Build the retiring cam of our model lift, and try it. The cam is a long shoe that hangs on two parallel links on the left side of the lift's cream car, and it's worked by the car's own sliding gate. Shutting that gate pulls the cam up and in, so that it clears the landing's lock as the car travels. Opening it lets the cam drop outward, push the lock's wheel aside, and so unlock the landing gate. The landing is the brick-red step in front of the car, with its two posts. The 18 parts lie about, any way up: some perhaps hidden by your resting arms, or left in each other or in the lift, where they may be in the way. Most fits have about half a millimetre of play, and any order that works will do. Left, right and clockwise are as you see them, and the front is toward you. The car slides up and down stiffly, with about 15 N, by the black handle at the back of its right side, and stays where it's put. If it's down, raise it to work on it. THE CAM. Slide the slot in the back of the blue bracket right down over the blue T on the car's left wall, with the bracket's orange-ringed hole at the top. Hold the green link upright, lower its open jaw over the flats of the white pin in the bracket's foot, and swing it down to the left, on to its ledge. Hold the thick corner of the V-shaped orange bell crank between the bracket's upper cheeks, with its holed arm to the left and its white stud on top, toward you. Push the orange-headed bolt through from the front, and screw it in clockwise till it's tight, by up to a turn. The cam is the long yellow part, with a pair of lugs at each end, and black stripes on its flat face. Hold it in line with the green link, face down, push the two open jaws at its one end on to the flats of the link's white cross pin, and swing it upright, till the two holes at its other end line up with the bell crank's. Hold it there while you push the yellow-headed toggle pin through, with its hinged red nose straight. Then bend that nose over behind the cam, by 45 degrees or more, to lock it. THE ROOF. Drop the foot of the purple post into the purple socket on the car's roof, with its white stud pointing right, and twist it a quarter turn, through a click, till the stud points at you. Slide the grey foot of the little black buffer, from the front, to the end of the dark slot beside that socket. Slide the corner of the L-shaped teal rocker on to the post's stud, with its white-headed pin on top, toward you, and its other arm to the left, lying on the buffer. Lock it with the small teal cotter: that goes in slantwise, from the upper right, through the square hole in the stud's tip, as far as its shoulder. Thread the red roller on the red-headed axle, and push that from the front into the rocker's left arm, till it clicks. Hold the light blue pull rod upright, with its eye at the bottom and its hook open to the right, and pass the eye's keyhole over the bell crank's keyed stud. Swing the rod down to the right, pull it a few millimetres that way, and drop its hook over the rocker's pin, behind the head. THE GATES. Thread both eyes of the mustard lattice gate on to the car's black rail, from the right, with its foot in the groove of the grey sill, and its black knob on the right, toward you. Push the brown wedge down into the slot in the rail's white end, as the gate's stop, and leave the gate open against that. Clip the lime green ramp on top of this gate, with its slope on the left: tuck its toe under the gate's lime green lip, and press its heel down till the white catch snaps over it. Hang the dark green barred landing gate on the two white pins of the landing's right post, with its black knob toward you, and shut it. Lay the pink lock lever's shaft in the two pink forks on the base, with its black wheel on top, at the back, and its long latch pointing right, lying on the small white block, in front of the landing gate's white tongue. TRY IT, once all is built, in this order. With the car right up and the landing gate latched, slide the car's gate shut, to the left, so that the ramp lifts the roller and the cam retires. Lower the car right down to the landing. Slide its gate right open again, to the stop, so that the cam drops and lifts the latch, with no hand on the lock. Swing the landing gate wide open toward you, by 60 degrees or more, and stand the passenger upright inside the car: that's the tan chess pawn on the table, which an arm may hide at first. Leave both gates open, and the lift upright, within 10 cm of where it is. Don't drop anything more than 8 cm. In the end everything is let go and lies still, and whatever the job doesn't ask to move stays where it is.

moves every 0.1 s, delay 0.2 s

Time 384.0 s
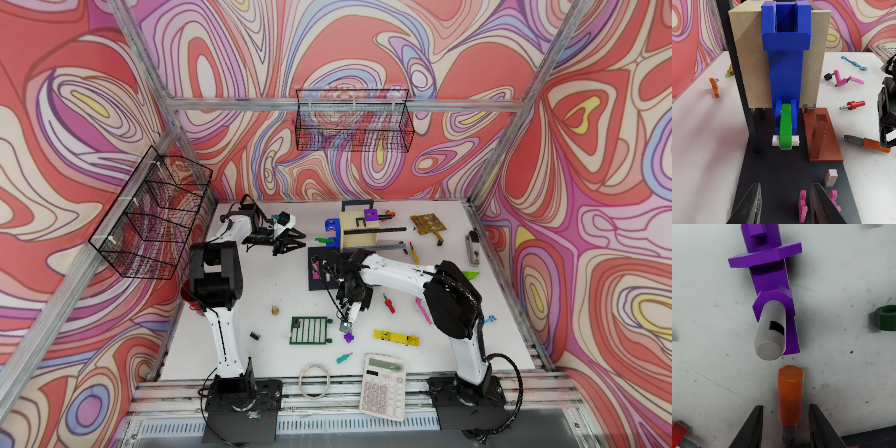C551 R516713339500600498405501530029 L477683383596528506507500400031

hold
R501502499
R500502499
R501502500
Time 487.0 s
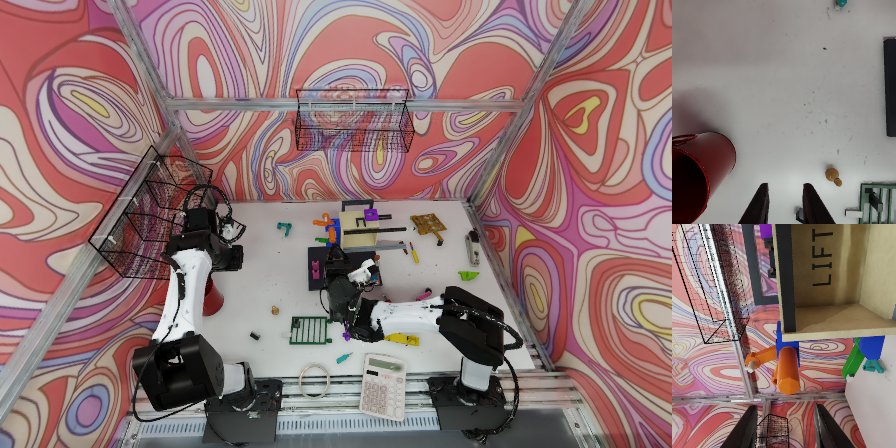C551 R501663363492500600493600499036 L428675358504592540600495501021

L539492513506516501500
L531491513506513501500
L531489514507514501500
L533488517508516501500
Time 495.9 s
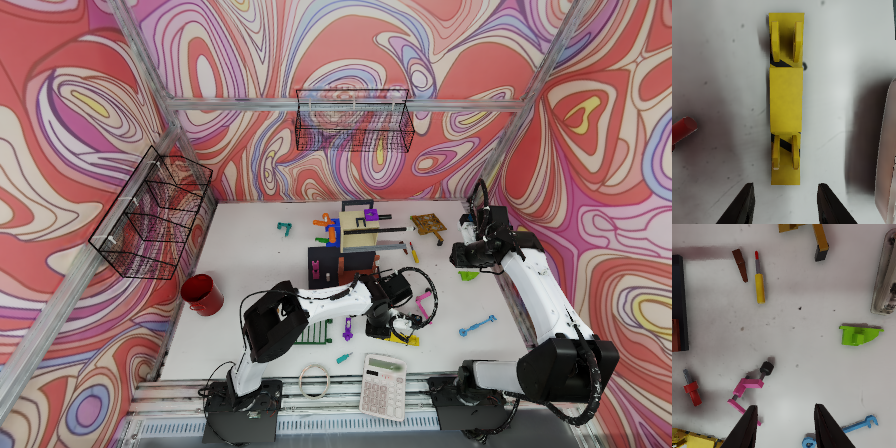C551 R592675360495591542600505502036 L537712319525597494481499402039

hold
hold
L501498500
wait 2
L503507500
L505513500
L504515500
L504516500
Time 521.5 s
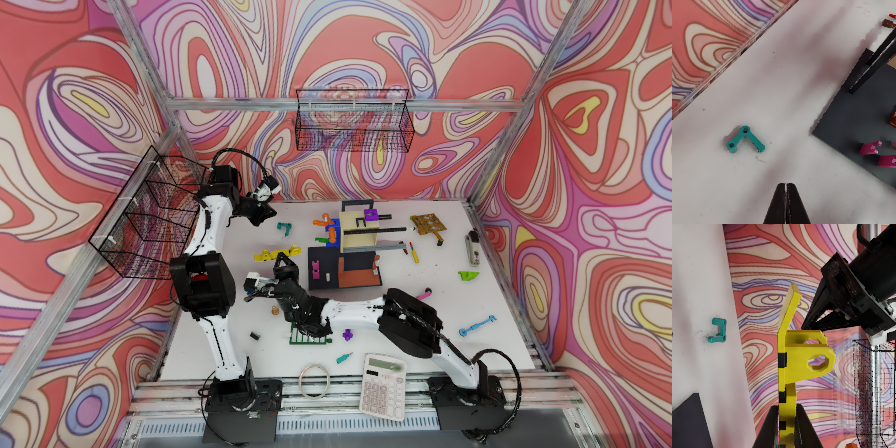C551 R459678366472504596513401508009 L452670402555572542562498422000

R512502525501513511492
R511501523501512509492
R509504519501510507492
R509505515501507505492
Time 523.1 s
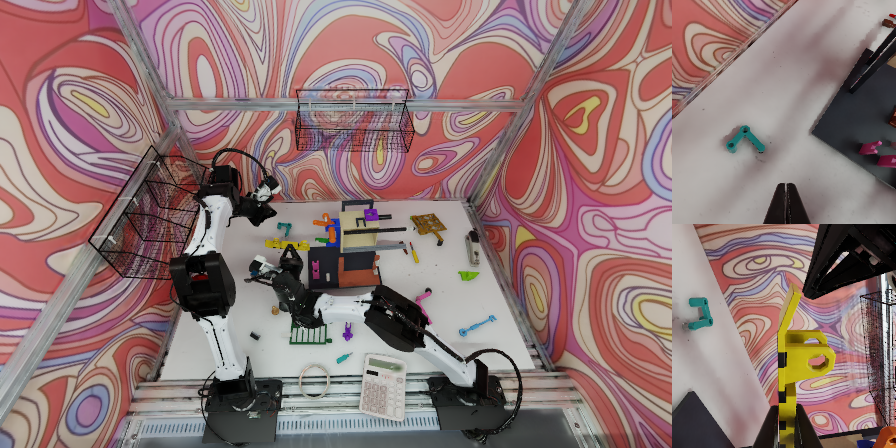C551 R465680376491500600528404503009 L452670402555572542562498422000

R499505500
R499506499
R498505499
R499503499
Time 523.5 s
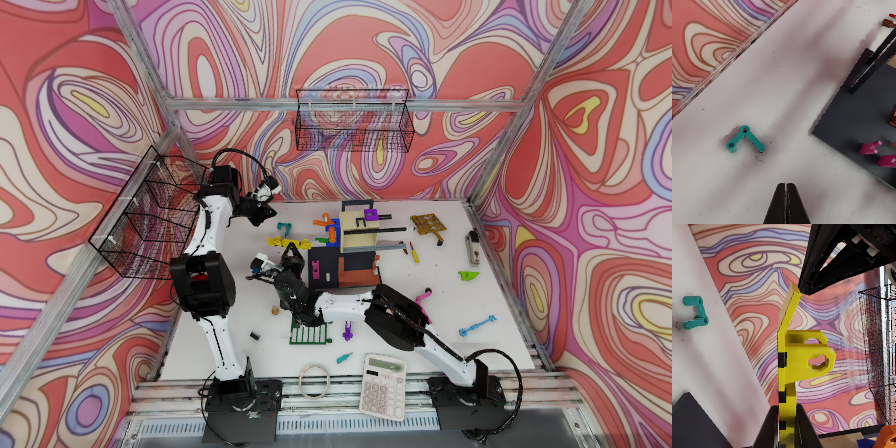C551 R466680377491500600528404503009 L452670402555572542562498422000

hold
hold
hold
R503500505
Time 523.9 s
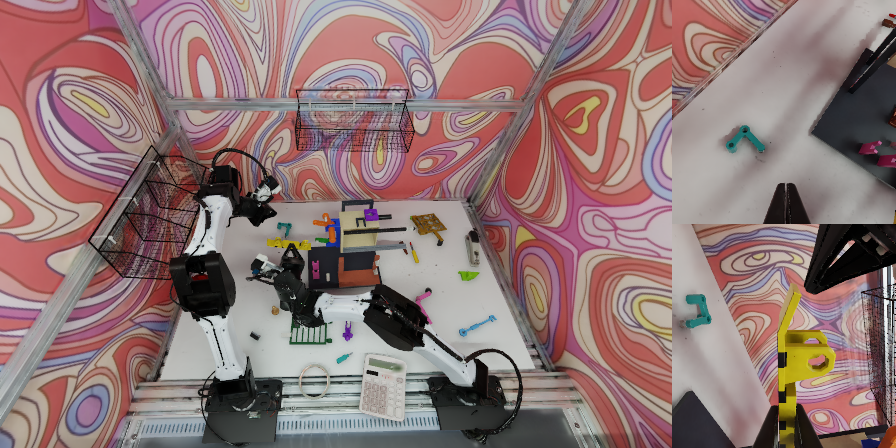C551 R466681377491500600528404503009 L452670402555572542562498422000

R505501510
R505501510
R506500512
R506500511
R504500509
R502499506
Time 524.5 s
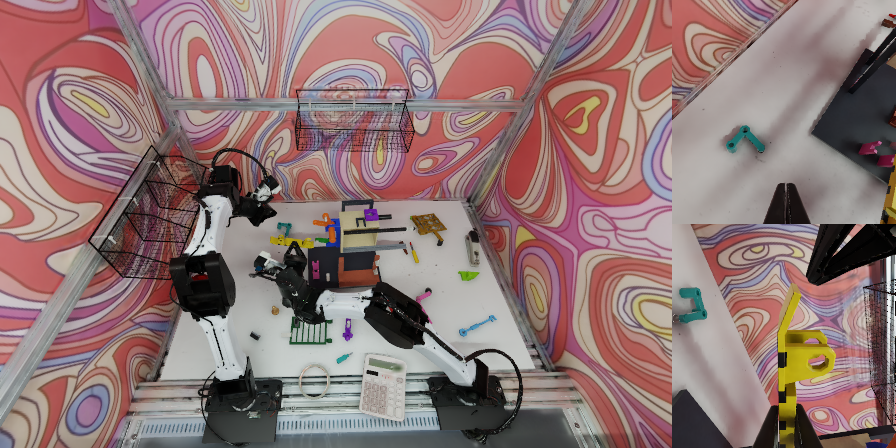C551 R468682380493501600527404503009 L452670402555572542562498422000

R503497504
R504497502
R506496501
R505492501502499503492
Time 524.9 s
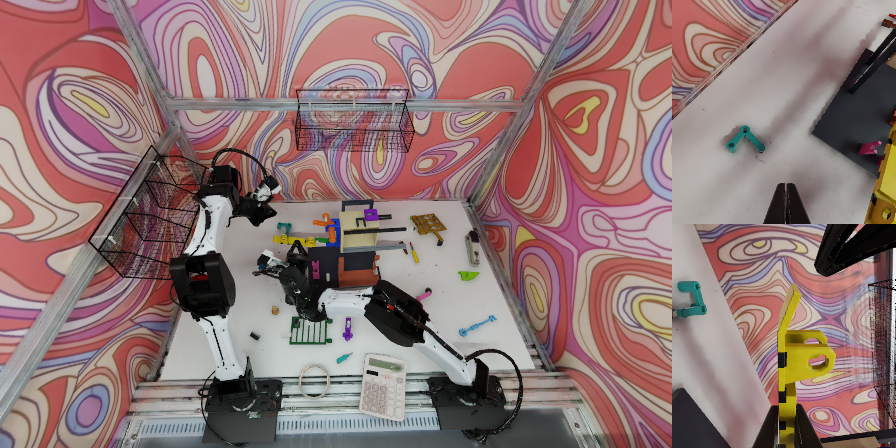C551 R470684382493502600526403503009 L452670402555572542562498422000

R503486502502499504492
R501482502502499505492
R500483501502499504492
R500483501502499503492
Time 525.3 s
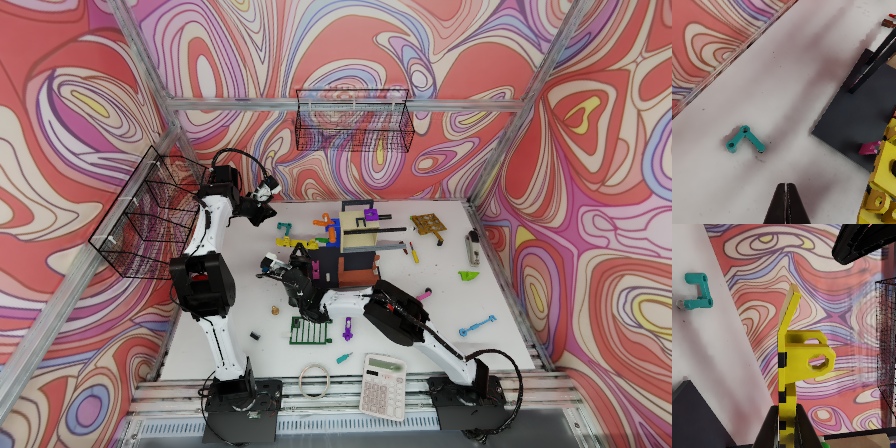C551 R471686382493502600525403504009 L452670402555572542562498422000

R500483501502499503492
R500484501502499503492
R500485501501499503492
R500486500
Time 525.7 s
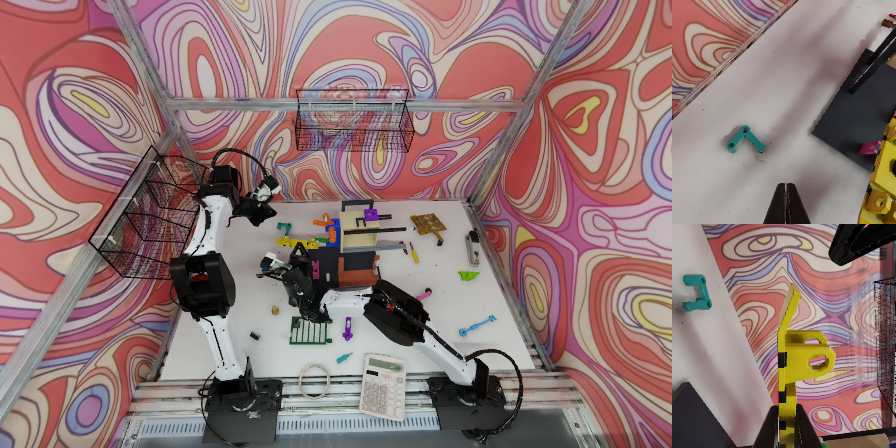C551 R471686382493502600526403503009 L452670402555572542562498422000

R500486500
R500488499
R500493499
hold
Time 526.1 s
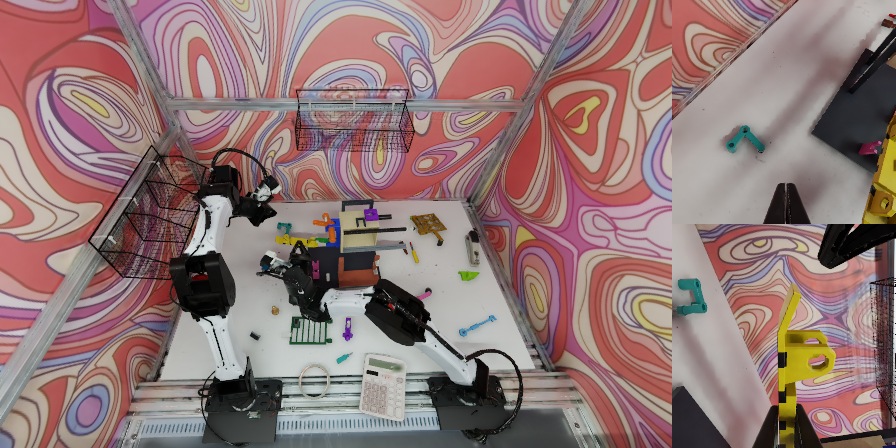C551 R471683382492500600528404503009 L452670402555572542562498422000

R500504500
R499505500
R499504500
R500504500
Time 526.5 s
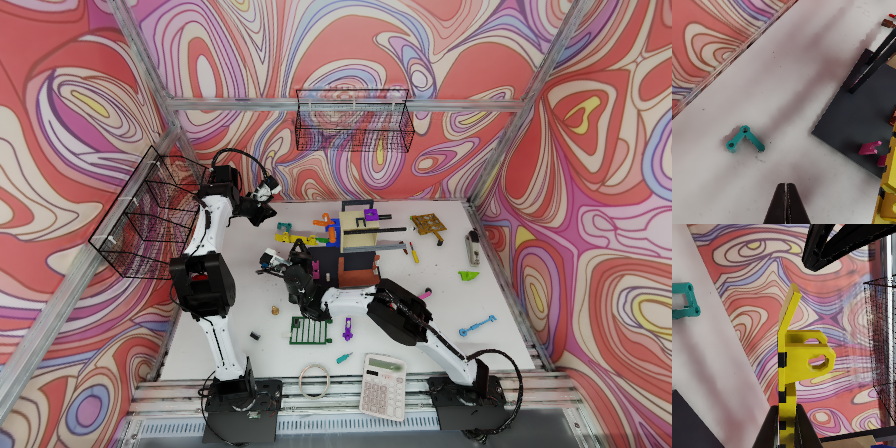C551 R471681382492500600528404502009 L452670402555572542562498422000

R500503500
R500503500
R500503500
R500503500
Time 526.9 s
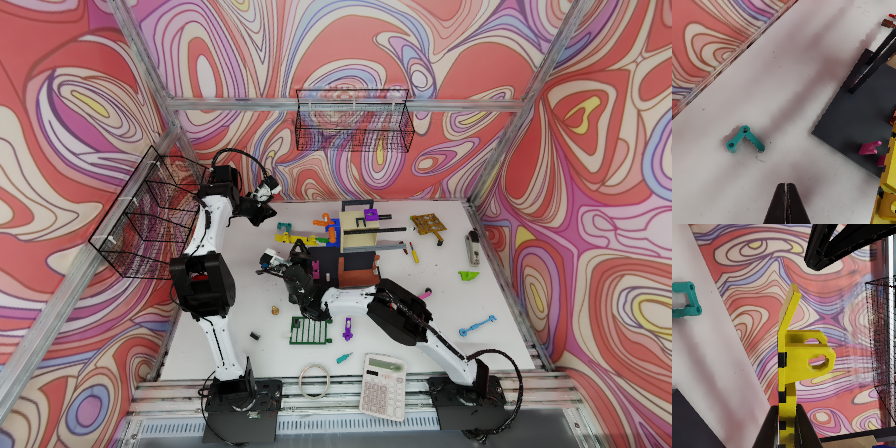C551 R471682382492500600528404503009 L452670402555572542562498422000

R500502500
R502504501500501498492
R504506502499502497492
R504506502499502497492
R503505502499502497492
R503504502
R503504502
R502503502
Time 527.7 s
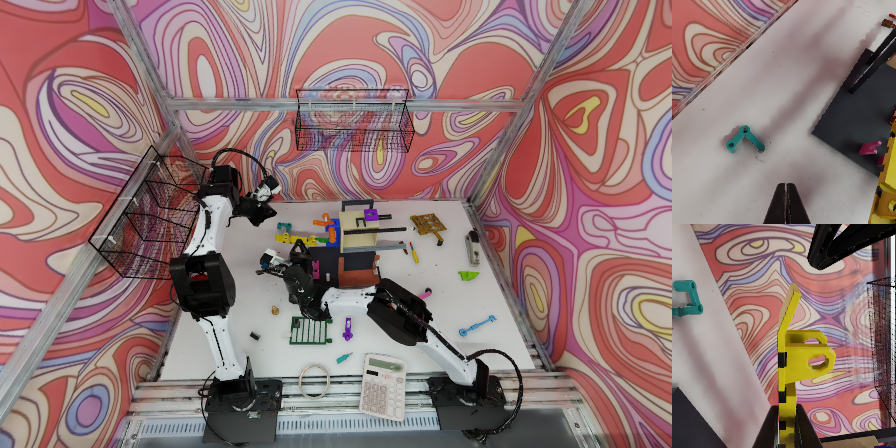C551 R471682382492501600527404503009 L452670402555572542562498422000

R502503502
R502503501
R502502501
R501502501
R500502500
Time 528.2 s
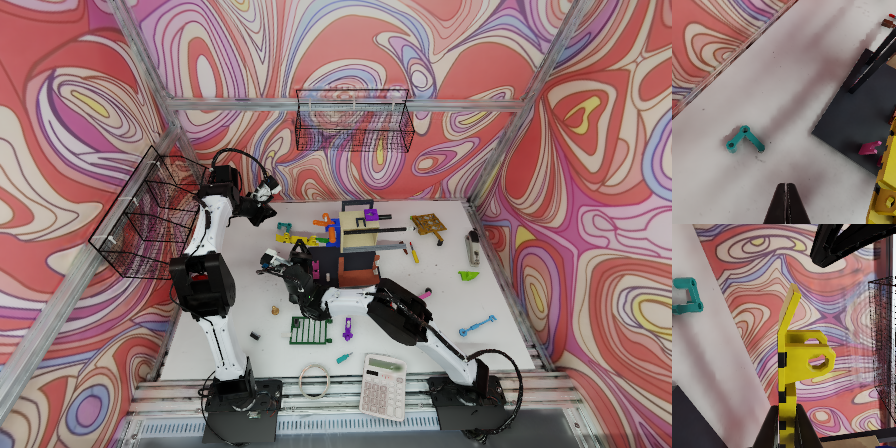C551 R472682382493501600527404503009 L452670402555572542562498422000

R500502500
R500502500
R499502500
R499502500
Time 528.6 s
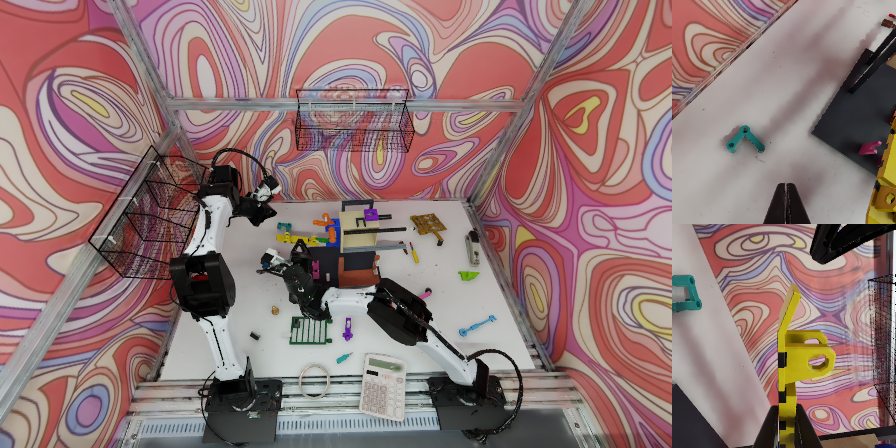C551 R472682383494501600526404503009 L452670402555572542562498422000

R499502500
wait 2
R499502500
R502502501500501501492
R504502501500502502492
R504502501500502502492
R503502501
R502502501
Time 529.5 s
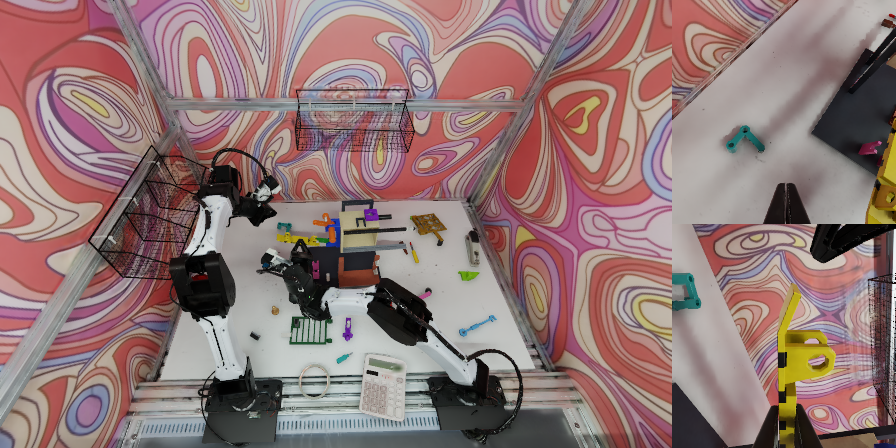C551 R472682383495501600526404503009 L452670402555572542562498422000

R501502501
R501502501
R501502501
R501501501
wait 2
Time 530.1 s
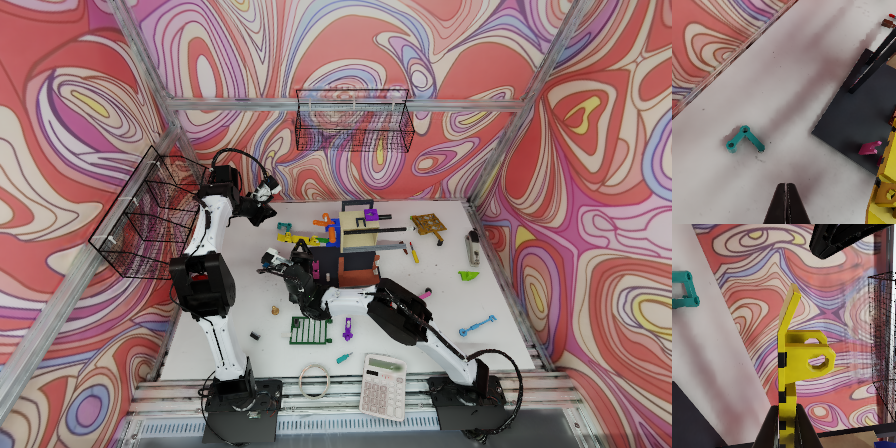C551 R473682383495501600527404503009 L452670402555572542562498422000

hold
hold
hold
hold
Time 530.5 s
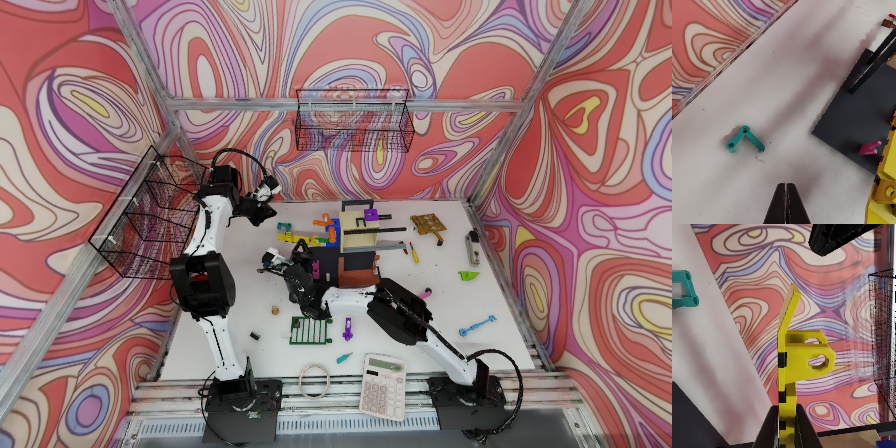C551 R473683383496501600528404502009 L452670402555572542562498422000

R502501499500499500492
R505502499501498500492
R507503499501496499492
R509503498501495498492
R507503498500496497492
R506503499499497496492
R505503499498498495492
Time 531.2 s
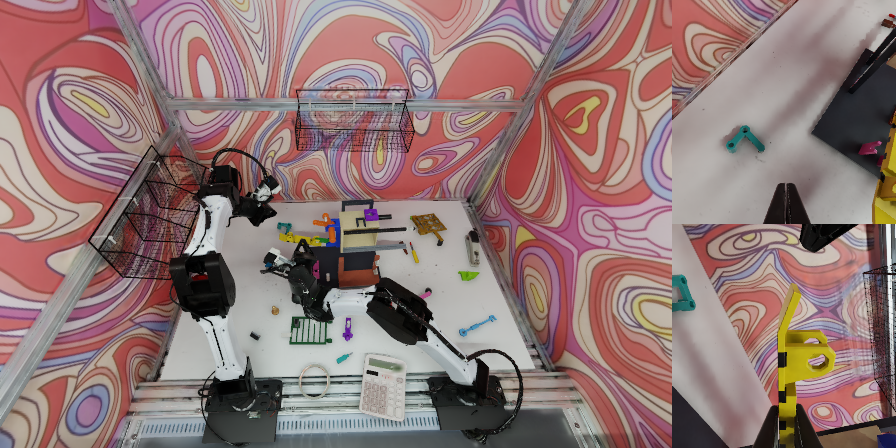C551 R474683383493498600531405500009 L452670402555572542562498422000

R504502499498499495492
R504502499498499495492
R504502499498499495492
R504502499498499495492
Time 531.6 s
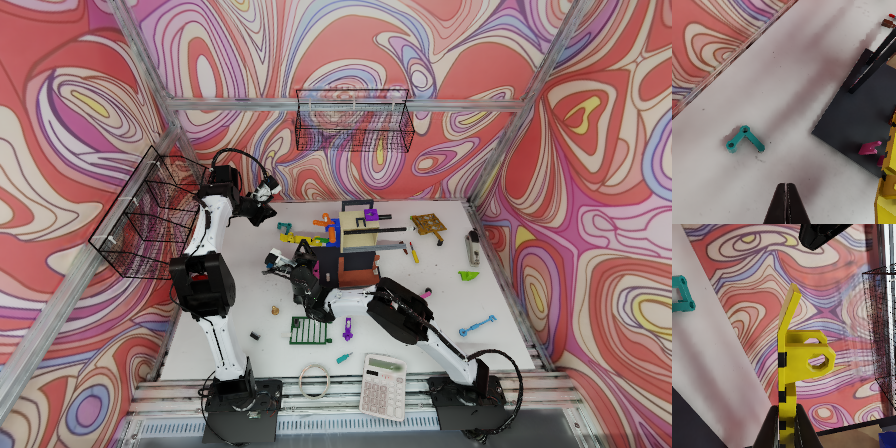C551 R475683383493498600531405500009 L452670402555572542562498422000

R503502500498500496492
R503502500499501497492
R503501501
R503501501
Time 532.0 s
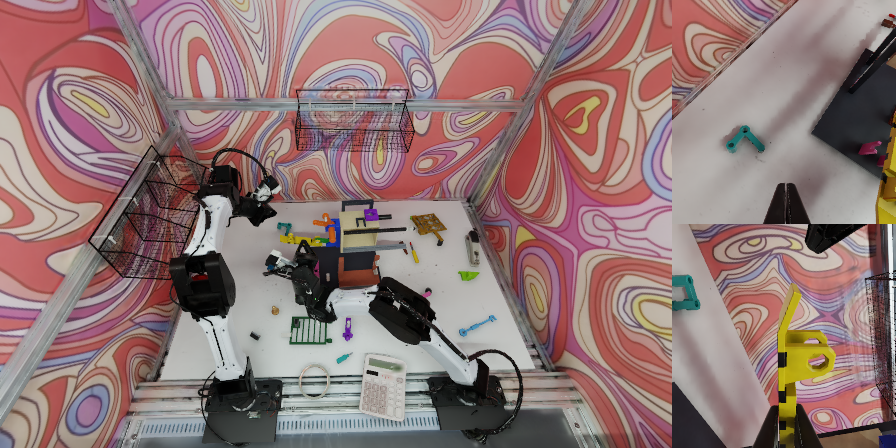C551 R475683382490500600528404502009 L452670402555572542562498422000

R503501501
R503501501
R503500501
R503500500
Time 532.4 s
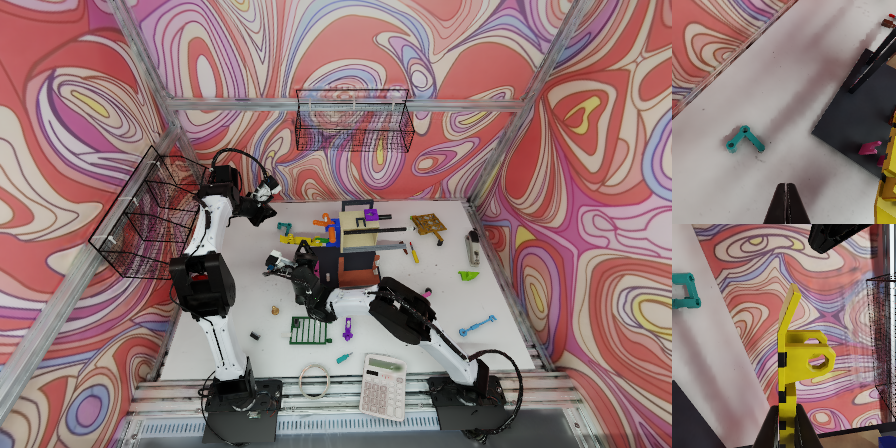C551 R475683382490500600527404503009 L452670402555572542562498422000

R503500500
R503500501
R503500501
R503500501
R503498501499501507492
R504496501499501513492
R504494501498501518492
R504493501498502521492
R505493502498502523492
R505493502498502524492
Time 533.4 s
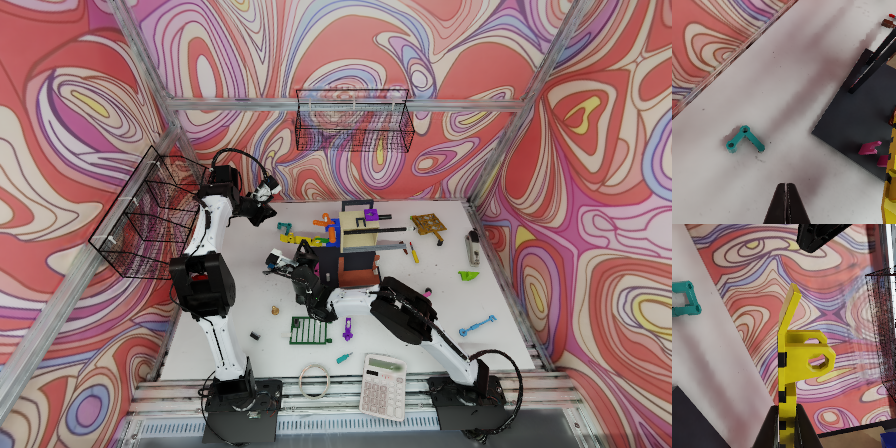C551 R475682382490500599538408504009 L452670402555572542562498422000

R505493502498502525492
R506493502498502524492
R506493502498501524492
R506494502498501524492
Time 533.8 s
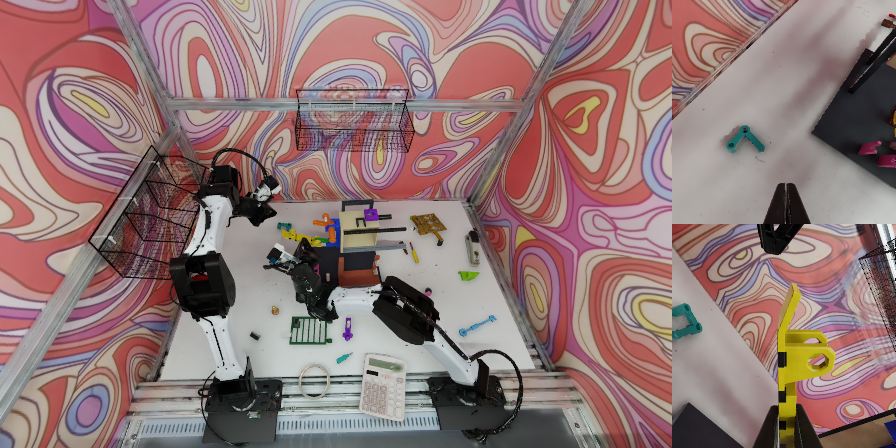C551 R475679382490500600557418505009 L452670402555572542562498422000

R506494502497501524492
R507494502497501524492
R507495502497501523492
R507495502498501523492
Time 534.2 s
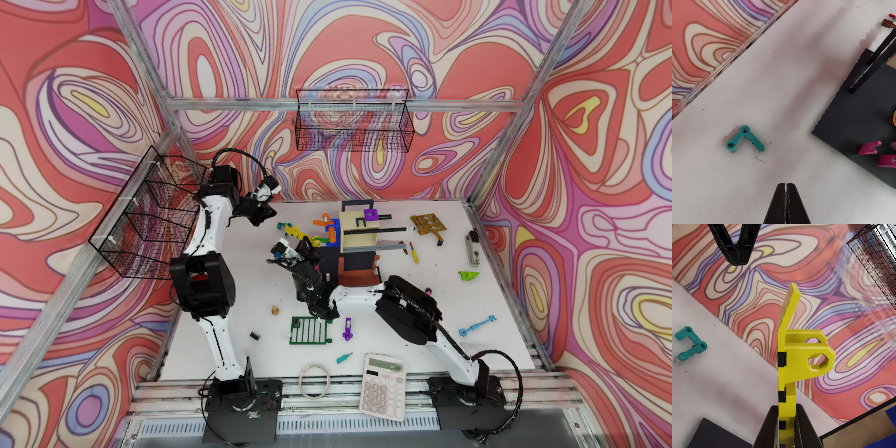C551 R476677382490500600573433507009 L452670402555572542562498422000

R507495502498501523492
R507495502498501523492
R508495502498501523492
R508495502498501522492
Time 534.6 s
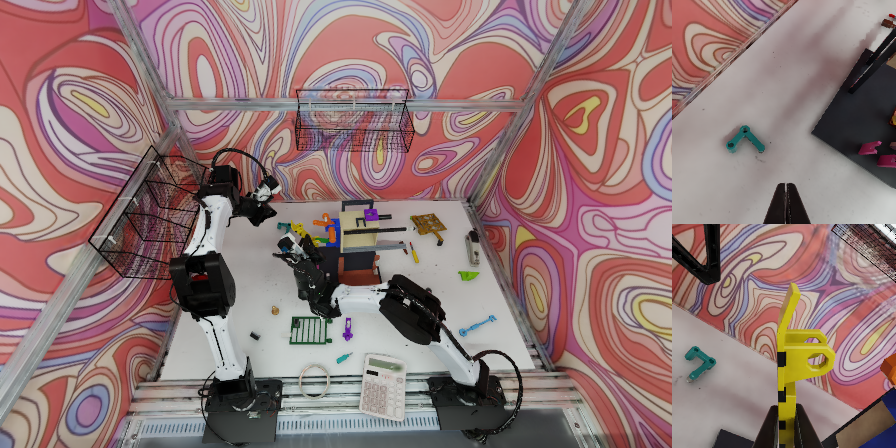C551 R477675382491500600585448508009 L452670402555572542562498422000

R508496502498500522492
R508496502498500522492
R506497502498500516492
R504499502499501510492
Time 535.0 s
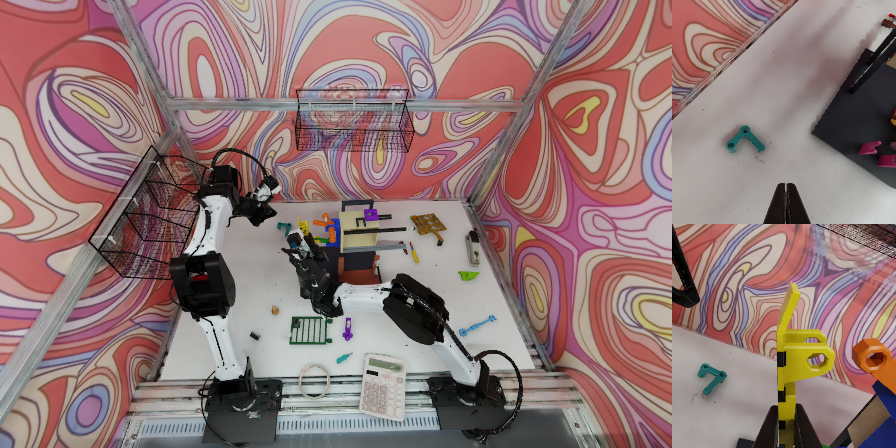C551 R479673383491500600594468509009 L452670402555572542562498422000

R502500501499501505492
hold
hold
hold
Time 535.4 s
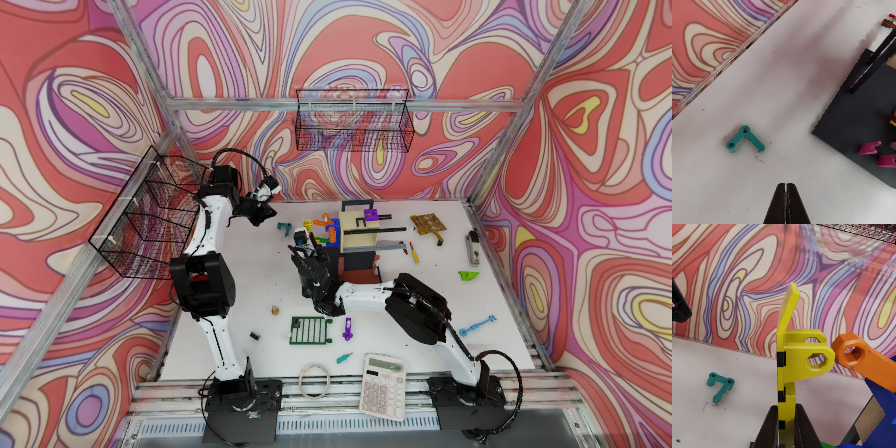C551 R480673383491500600597479509009 L452670402555572542562498422000

hold
R502500501499500504492
R504499501499500510492
R506498500499500514492
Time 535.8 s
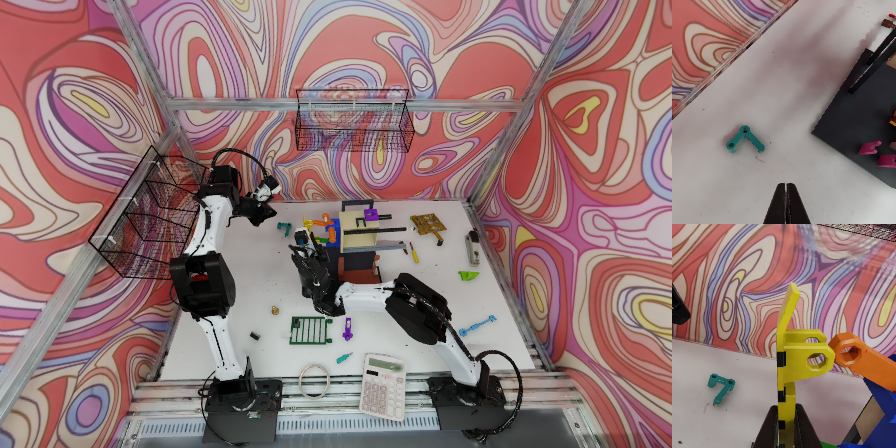C551 R481673383491500600598481508009 L452670402555572542562498422000

R507497500499500517492
R505498500499500512492
R503499500500501507492
R501500500500501503492
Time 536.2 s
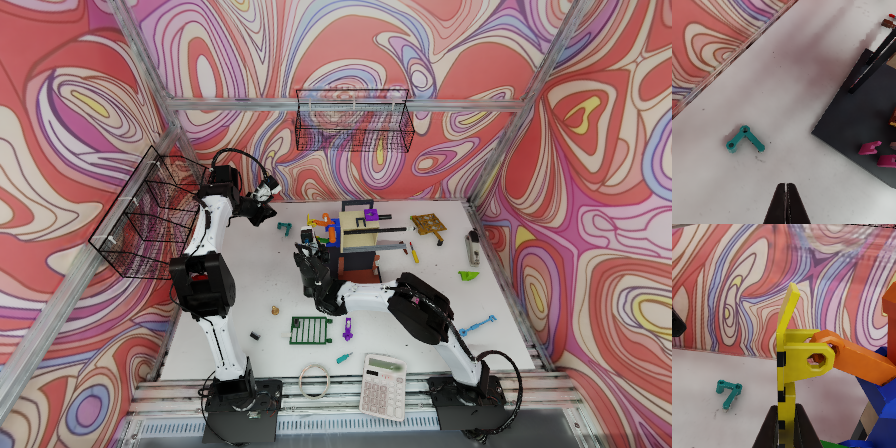C551 R482672383492500600600495508009 L452670402555572542562498422000

hold
hold
hold
L508499494503502496500
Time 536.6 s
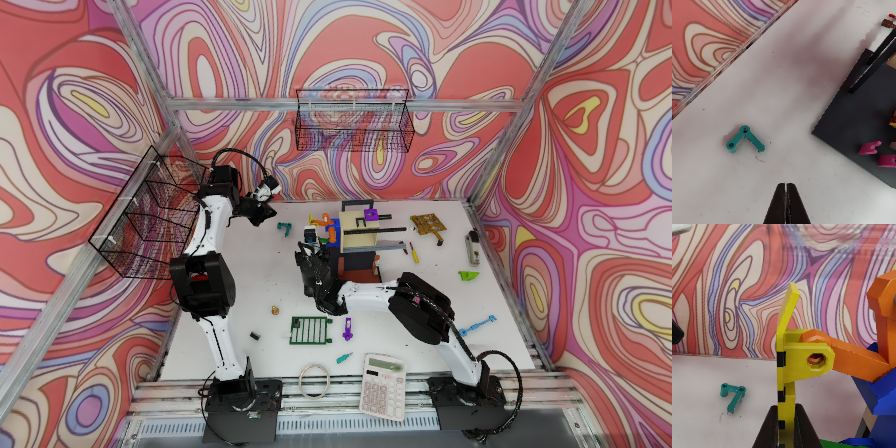C551 R482672383492500600600498508009 L452670402555572542562498422000

L517498488505505492500
L526494481509508487500
L531485482513509484500
L536481482516511482500
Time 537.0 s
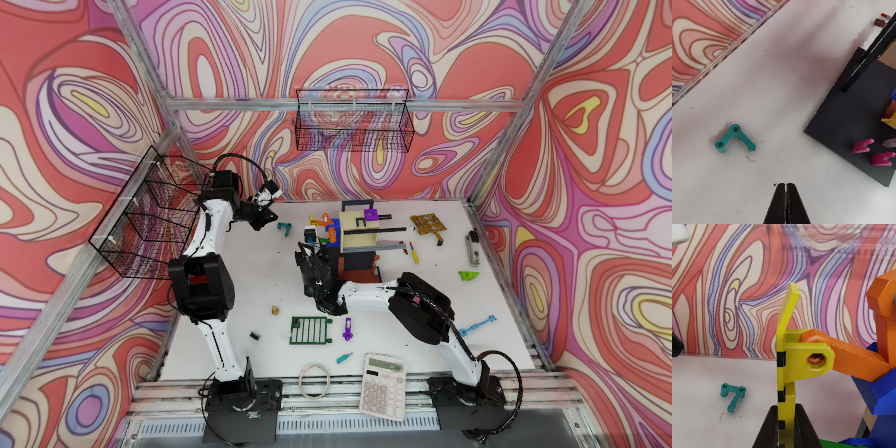C551 R482672383492500600600498508009 L454673397560569540560494420000

L538479484517511481500
L530481491514509485500
L525483493513508486500
L521484495512507488500
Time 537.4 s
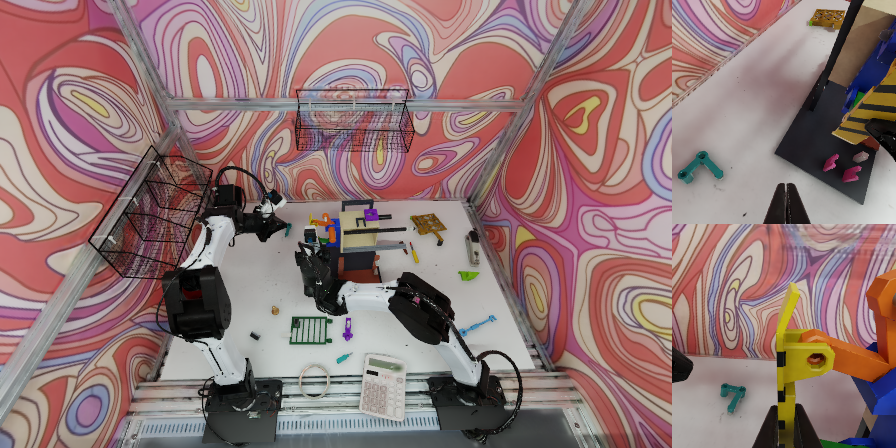C551 R482672383492500600600498508009 L464671389573554541552494415000

L521487492510507489500
L519486493509507490500
L517486495509506491500
L514488496508505492500
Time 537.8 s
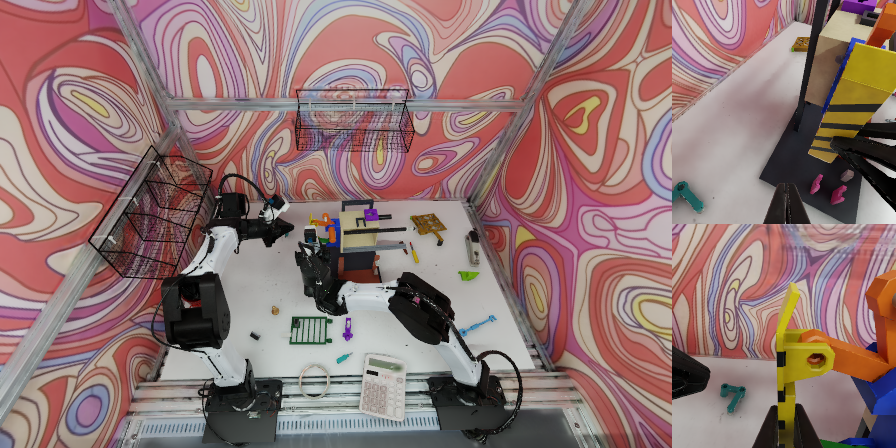C551 R483672383492500600600498508009 L469669386581544540546495412000

L512490496506504494500
L511490496506504495500
L510491496506503495500
L510492495506503494500
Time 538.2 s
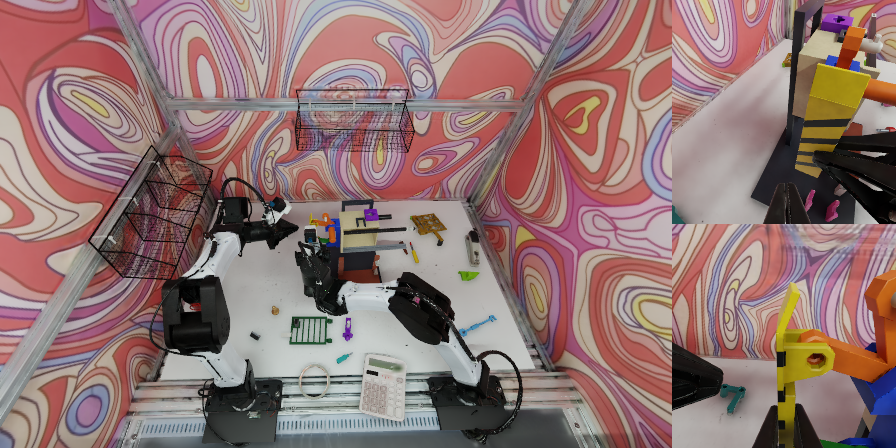C551 R483672383492500600600498508009 L472668385584537539543497410000

L509493496505503495500
L507492499504503497500
L505492501504502498500
L504493500503502498500
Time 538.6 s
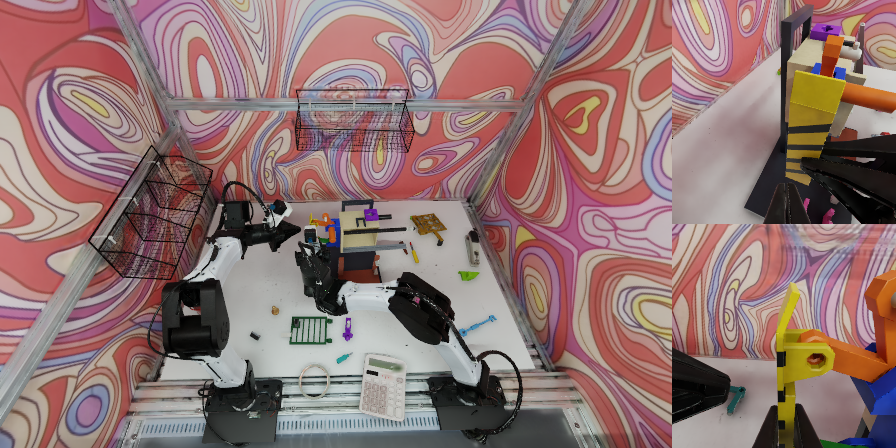C551 R483672383492500600600498508009 L474667383586533538542497409000

L504494501503501499500
L504495500
L503496500
L502497500
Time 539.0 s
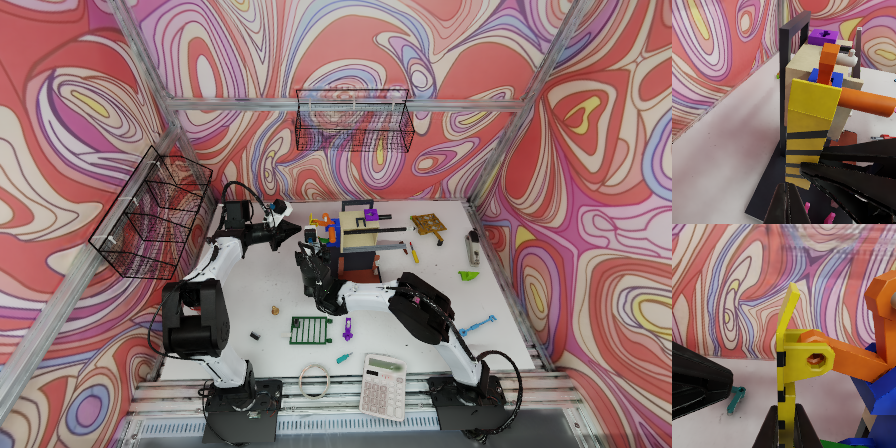C551 R483672383492500600600498508009 L475666383587532538541498409000

hold
hold
hold
hold
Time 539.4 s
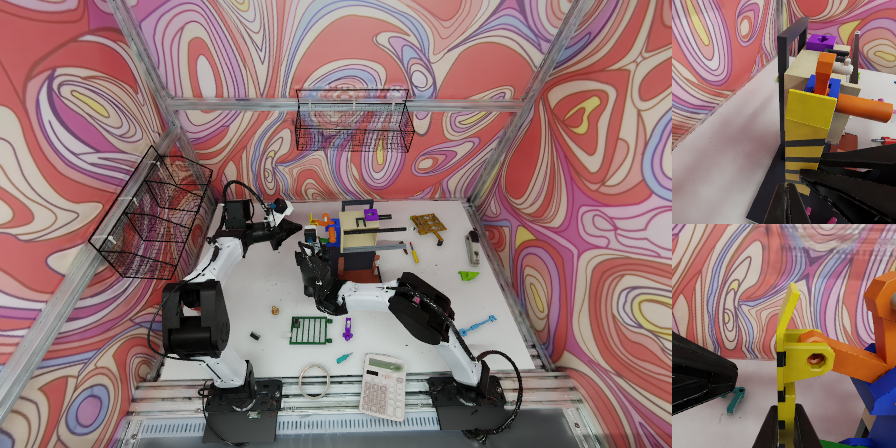C551 R483672383493500600600498507009 L475665384587531539541500409000

L504501499
L507502499
L508502499
L507501501
L506501502
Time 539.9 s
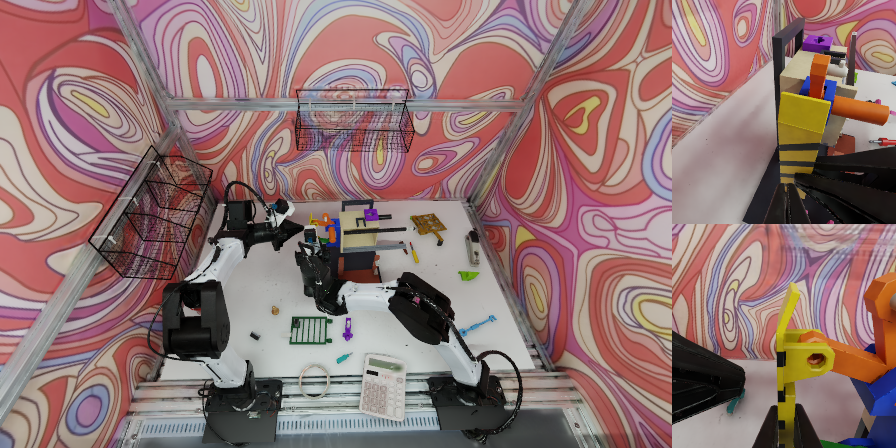C551 R483671383493500600600498507009 L477666383588530537539499408000

L505501503
L504502504
L503502505500497501500
L501503505500497502500
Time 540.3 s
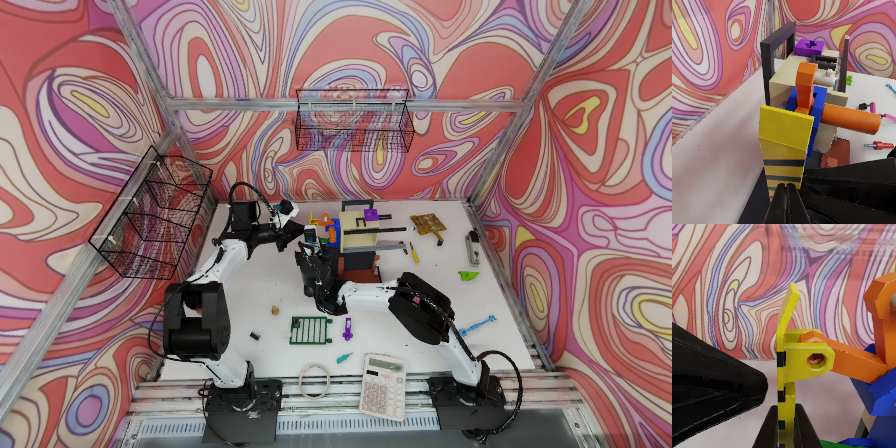C551 R483671383493500600600498507009 L480665382589529536538498407000

L499503505500497502500
L498503505500497502500
L498503505500497502500
L498503505501497502500
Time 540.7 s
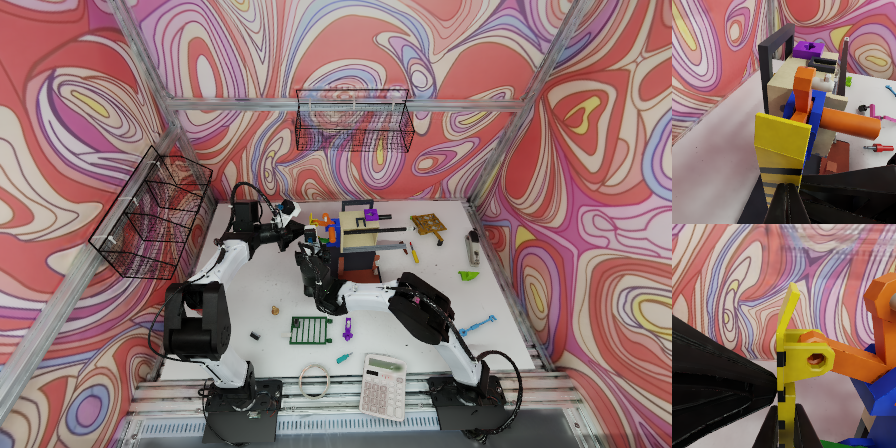C551 R483671383493500600600498507009 L481665382589529536538498407000

L498503505500497502500
L498503504
L498502503
L498501502
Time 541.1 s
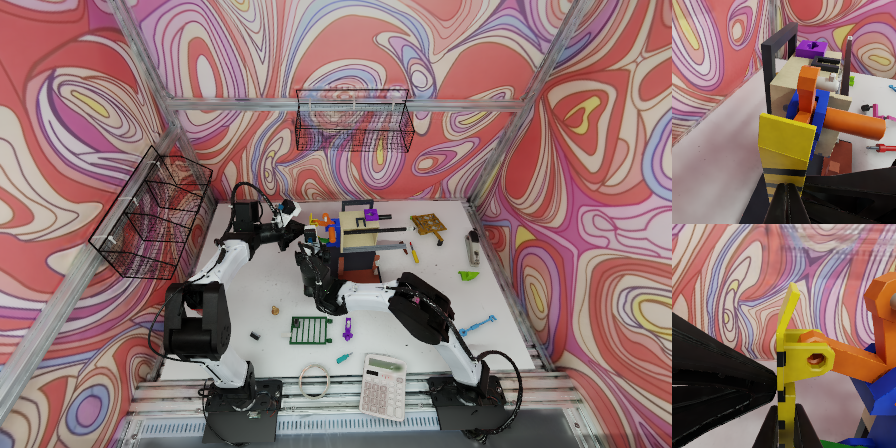C551 R483672383493500600600498507009 L481666383588530537539499408000

hold
hold
hold
R500500500500499500514
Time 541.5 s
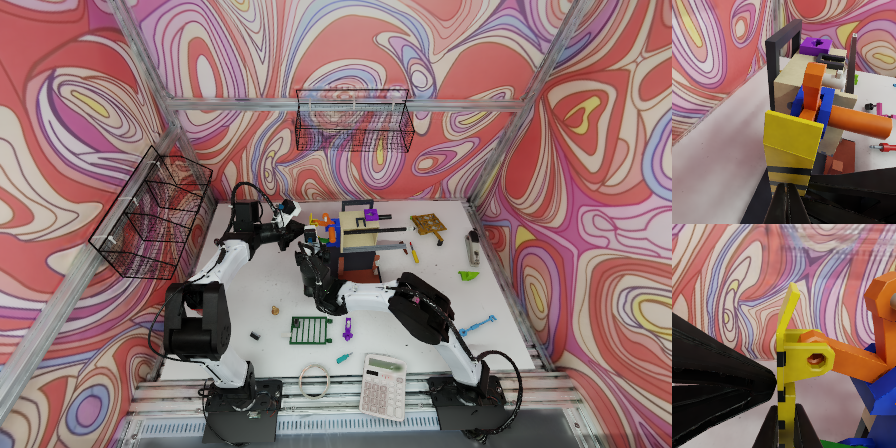C551 R483672383493500600600498507009 L481666383587531538540499409000

R500500500500499500508
R500500500500499500506
R495500499500496501500
R494500499500496501500
R495500499500496501500
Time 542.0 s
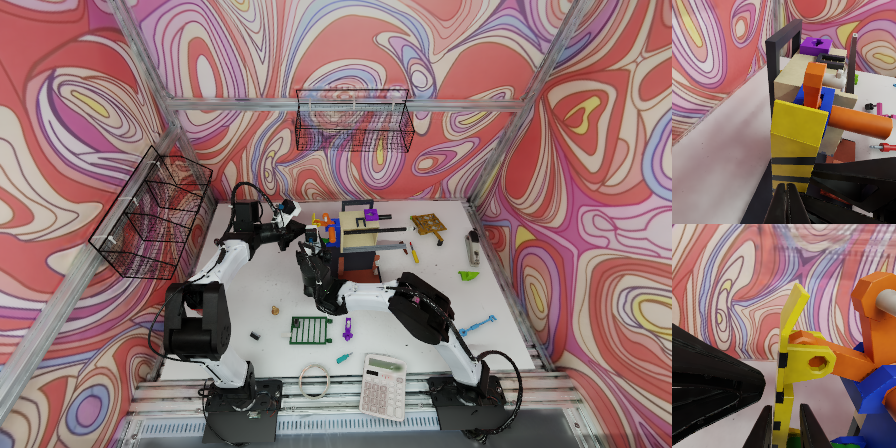C551 R484672383496500600600497504017 L481666383587531538540499409000

R495500499500496501500
R495500499500497501500
R496499499
R498499499
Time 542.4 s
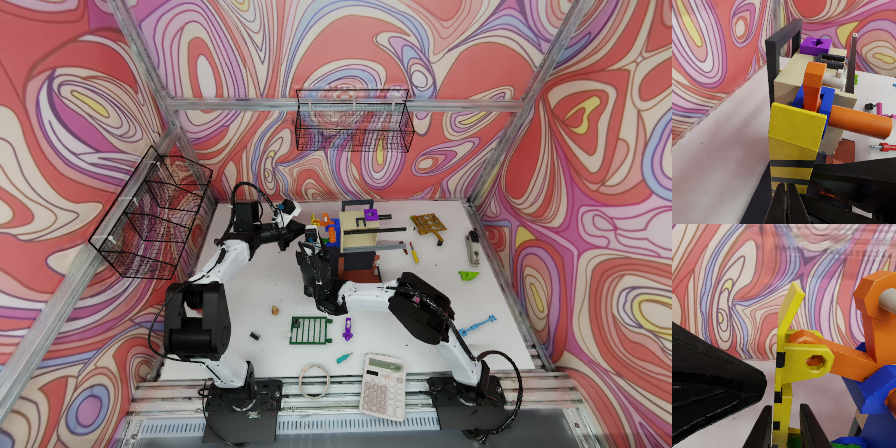C551 R484672383495500600600497505017 L481666383587531538540499409000

hold
hold
hold
hold
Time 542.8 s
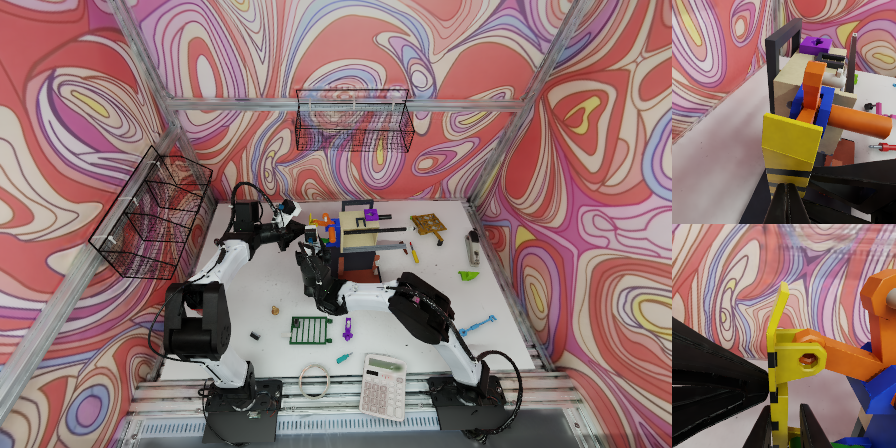C551 R483672383494500600600497506017 L481666383587531538540499409000

hold
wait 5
R500499491
R500499485
R502497482
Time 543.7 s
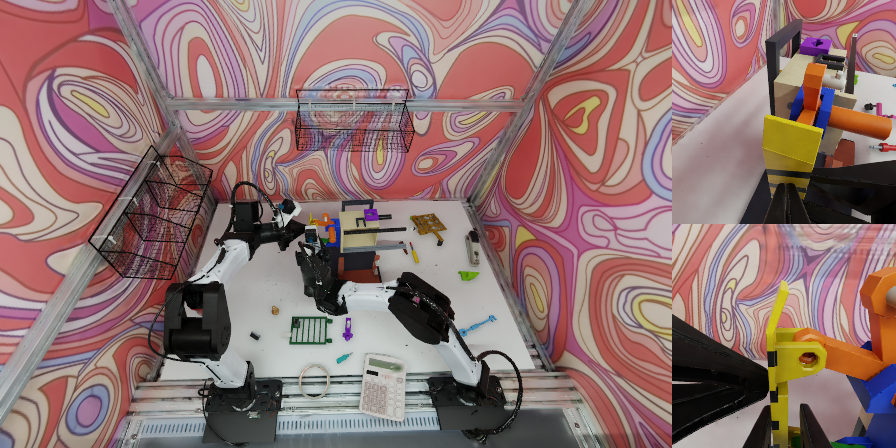C551 R483672383493500600600497507017 L481666383587531538540499409000

R502491485
R503485486502501503500
R504479488502501504500
R505478487502502505500
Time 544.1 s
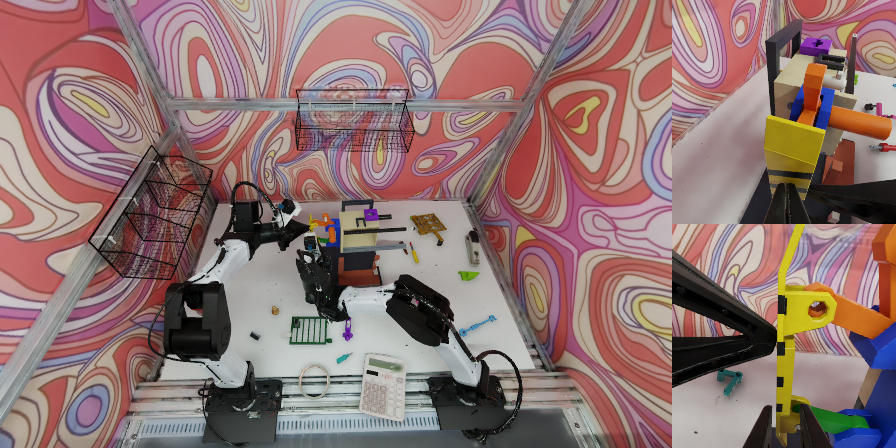C551 R483677380492502600599494508017 L481666383587531538540499409000

R504477487503502505500
R503477486503502505500
R503479486502501504500
R504480489502501504500
